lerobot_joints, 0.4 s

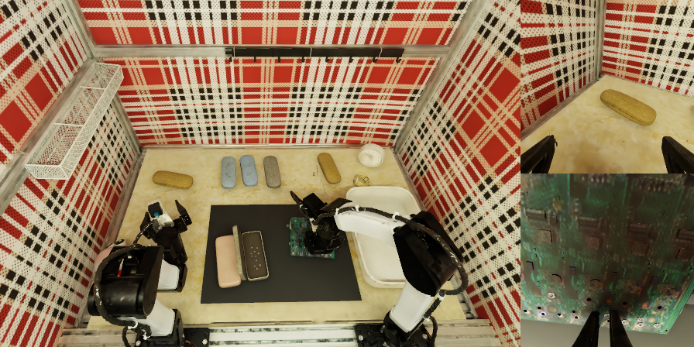R joints 34 102 62 -49 0 30, 252 -132 25, 1 1 -100, 6 -100 -1, 8. L joints -1 89 10 76 -26 -5, 349 369 137, 91 40 -7, 41 -91 8, 92. Camera -128 80 895, 64 -3 -77, -2 -100 1
{"right_j1.pos": 33.7, "right_j2.pos": 102.0, "right_j3.pos": 62.3, "right_j4.pos": -49.4, "right_j5.pos": 0.2, "right_j6.pos": 30.3, "right_grip.pos": 8, "left_j1.pos": -0.8, "left_j2.pos": 89.4, "left_j3.pos": 9.7, "left_j4.pos": 75.9, "left_j5.pos": -26.1, "left_j6.pos": -5.3, "left_grip.pos": 100}

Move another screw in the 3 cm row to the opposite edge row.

{"right_j1.pos": 34.2, "right_j2.pos": 98.1, "right_j3.pos": 64.3, "right_j4.pos": -51.3, "right_j5.pos": 0.2, "right_j6.pos": 31.2, "right_grip.pos": 9, "left_j1.pos": -0.8, "left_j2.pos": 89.4, "left_j3.pos": 9.7, "left_j4.pos": 75.9, "left_j5.pos": -26.1, "left_j6.pos": -5.3, "left_grip.pos": 100}
